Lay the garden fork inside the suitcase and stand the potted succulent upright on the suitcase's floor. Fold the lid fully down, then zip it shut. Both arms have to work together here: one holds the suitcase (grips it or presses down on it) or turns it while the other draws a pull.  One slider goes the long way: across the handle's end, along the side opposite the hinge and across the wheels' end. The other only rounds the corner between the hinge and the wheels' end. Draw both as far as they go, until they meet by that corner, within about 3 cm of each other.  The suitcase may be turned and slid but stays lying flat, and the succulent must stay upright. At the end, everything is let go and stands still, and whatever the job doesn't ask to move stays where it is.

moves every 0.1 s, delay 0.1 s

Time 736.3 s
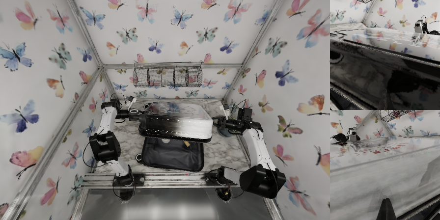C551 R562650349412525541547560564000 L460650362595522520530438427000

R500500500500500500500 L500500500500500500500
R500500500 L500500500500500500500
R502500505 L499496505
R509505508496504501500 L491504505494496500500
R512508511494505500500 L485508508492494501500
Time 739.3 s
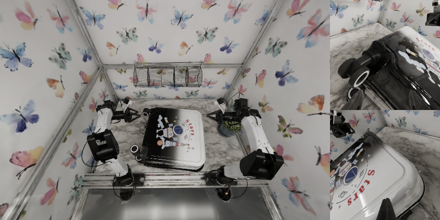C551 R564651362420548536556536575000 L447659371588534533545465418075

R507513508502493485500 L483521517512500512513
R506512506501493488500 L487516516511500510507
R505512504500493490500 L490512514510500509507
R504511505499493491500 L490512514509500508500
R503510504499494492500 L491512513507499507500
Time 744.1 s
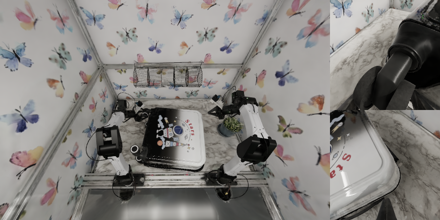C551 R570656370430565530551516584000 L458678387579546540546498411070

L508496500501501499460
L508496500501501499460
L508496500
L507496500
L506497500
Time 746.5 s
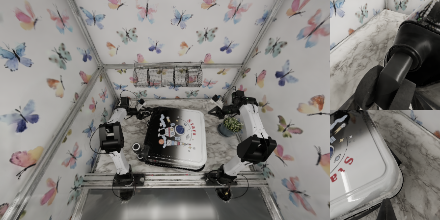C551 R570656370430565530551516584000 L463678393585544529537490408066

L484499543510507499460
L481499538510505499460
L481500529509503500460
L480500525509502500490
L480500524509502499490
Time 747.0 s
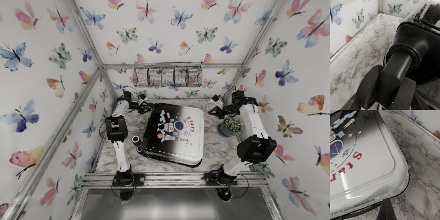C551 R570656370430565530551516584000 L463678402588542522529490405064

L479500526509502499490
L479500526510501499490
L479500524510501499490
L479501520509500499490
L479501520509500499490
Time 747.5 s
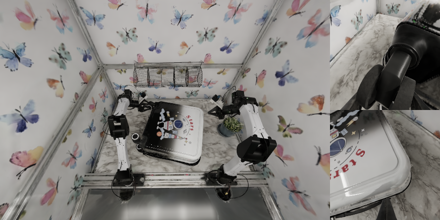C551 R570656370430565530551516584000 L463678406589541519525490404063

L479501521509500498490
L479501520509500498490
L479501517509499498490
L479501514509499498490
L479501513508498498490
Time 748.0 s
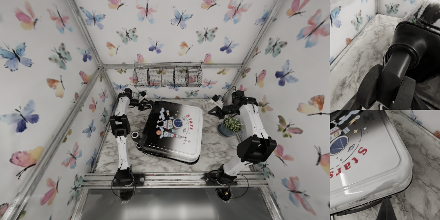C551 R570656370430565530551516584000 L463678409589541518523491403063

L479501513508498498490
L479501513508498498490
L480501512508498498490
L482501510506498499490
L486501508505498500490
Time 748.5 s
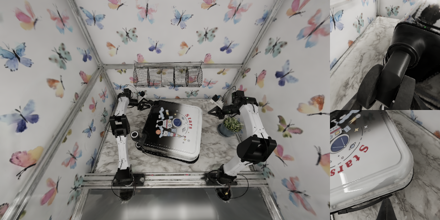C551 R570656370430565530551516584000 L460678411590538520524494403062

L494501505503499501490
L501501501
L506501499
L507501498
L506501498
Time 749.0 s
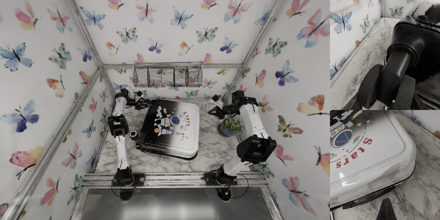C551 R570656370430565530551516584000 L456678412590537523525498403062

L506501498
L506501498
L505501498
L505501498
L504501498
L503501498
R501504505498501501500 L502501498
R502508509495502502500 L502501498
R504516520490504506500 L502501498
R505526529485506509500 L502501498
R505533535481508512500 L502501498
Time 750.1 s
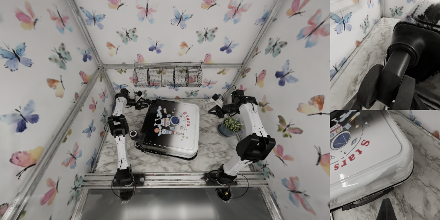C551 R570658374429564528552522582000 L457678413590537523525499403062

R505534536480510513500 L502501499
R504521526487509510500 L502501499
R503518527488510510500 L502501499
R503518530488510511500 L502501499
R501524537485511513500 L501501499
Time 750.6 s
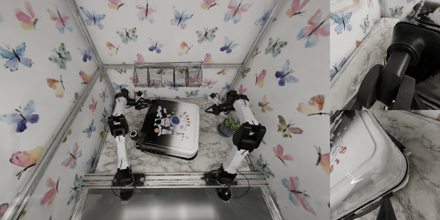C551 R570667385424561523556543571000 L457678413590537523525499403062

R500531540482512514500 L501501499
R497531538481512515500 L501501499
R495526537483512515500 L501501499
R490524535483511515500 L501501499
R485523533483509516500 L501501499
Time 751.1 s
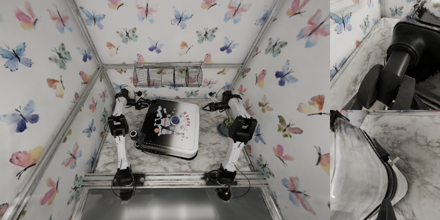C551 R570677397419554523557563552000 L457678413590537523525499403061

R481524531482508516500
R481524528482507515500
R485520521485505512500
R487516517487504510500
R488514513488503509500
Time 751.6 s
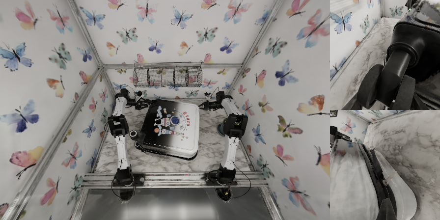C551 R562684407413544520549581532000 L457678413590538523525499403061

R488514511489502508500
R489516509490501507500
R490516508491501506500
R494514506493501505500
R495513505494501504500
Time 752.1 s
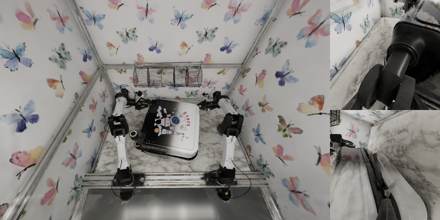C551 R558686410410540517543587523000 L457678413590538523525499403061

R495513506495500504500
R493514507495500504500
R492516506494500504500
R495516503494500503500
R498513503496500502500
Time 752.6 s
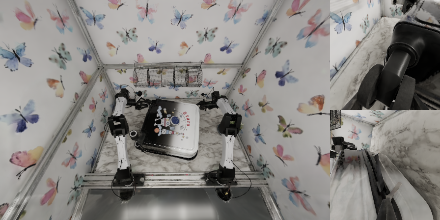C551 R556687411409538516540590519000 L457678412590538523525499403061

R500512503
R500511502
R500512502
R501511502
R501508502
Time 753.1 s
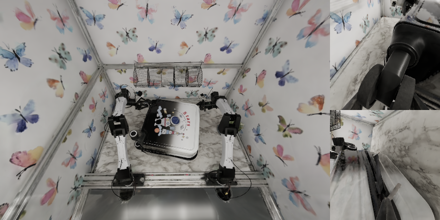C551 R556688412408537515540590517000 L457678412590538523525498403061

R501503501
R501498501
R501497501
R501497500
R501498500
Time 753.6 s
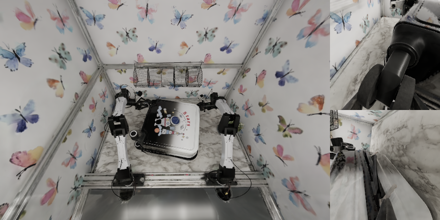C551 R556690412408537514539591516000 L457678412590538523525498403061

hold
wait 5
R494502500497500502500
R488504501494499503500
R479509501489498506500
R469514500485496508500
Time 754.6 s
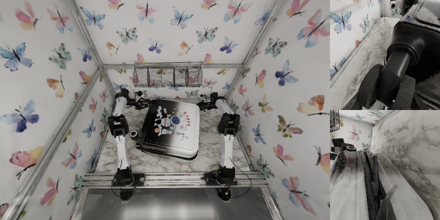C551 R554689413408535514537591516000 L457678412590538523525498403061

R463520496481495508500
R462522492479495508500
R472519487482496506500
R483514485487498504500
R499511483490499500500
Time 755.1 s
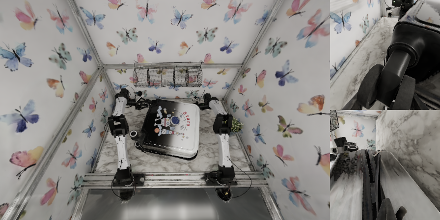C551 R544694412405529505530595505000 L457678412590538523525498403061

R507509479491499496500
R512503478492499489500
R515500478492500485500
R517497479493502481500
R517495480493503479500
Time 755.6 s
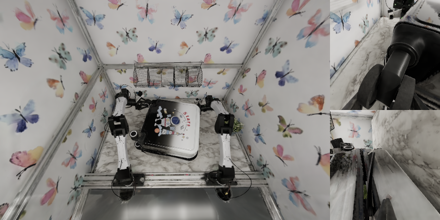C551 R550697409407536506536593499000 L457678412590538522525498403061

R517495481493504478500
R516496484493506478500
R518500486494509478500
R520501487495511478500
R520501485495513480500
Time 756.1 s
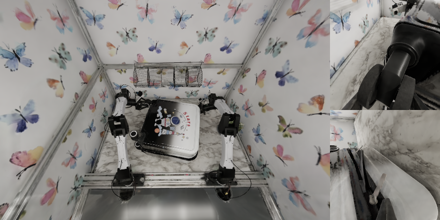C551 R555695405416554510553584493000 L457678412590538522525498403061

R518501484494514482500
R516502482494515485500
R514501483494516488500
R512500482496517491500
R511498481497518493500
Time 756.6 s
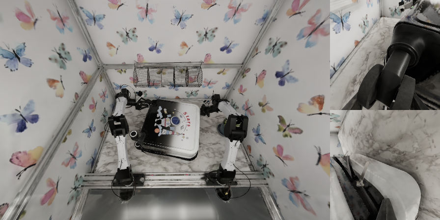C551 R562695399430568520565573480000 L457678412590538522525498403061

R508498480497517496500
R506498482498517497500
R504497486500517498500
R503496486501518498500
R501494487502517497500
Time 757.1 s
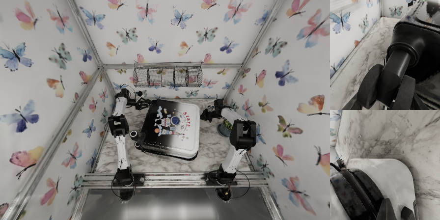C551 R564696388436572529562570463000 L457678412590538522525498403061

R500493487503517497500
R499494486503516496500
R499496483503515497500
R498496482503512497500
R497495481503510497500
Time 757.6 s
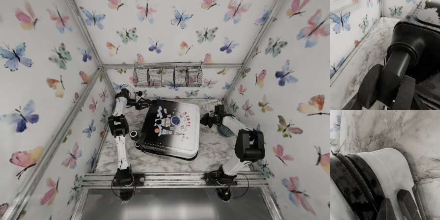C551 R563695378443573538555569453000 L457678412590538522525498403061

R497495482503507497500
R497496482503505498500
R497496488503503498500
R497497490503502498500
R497497491503502498500
